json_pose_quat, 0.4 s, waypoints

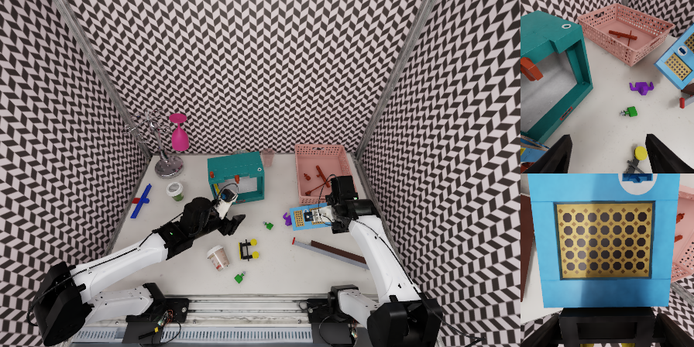R 276 -317 177, 47 -16 -87, 88 13 45, 83. L 277 42 192, 63 -61 -47, -70 -72 0, 66. Camera -119 -55 878, 64 1 -77, 0 -100 -1
{"right": {"position": [0.276, -0.317, 0.177], "rotation": [0.235, 0.652, 0.714, 0.099], "gripper": 0.083}, "left": {"position": [0.277, 0.042, 0.192], "rotation": [0.192, 0.793, -0.323, 0.479], "gripper": 0.066}}

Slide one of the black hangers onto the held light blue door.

{"right": {"position": [0.281, -0.348, 0.154], "rotation": [0.131, 0.697, 0.699, 0.095], "gripper": 0.041}, "left": {"position": [0.288, 0.061, 0.193], "rotation": [0.130, 0.787, -0.202, 0.568], "gripper": 0.068}}
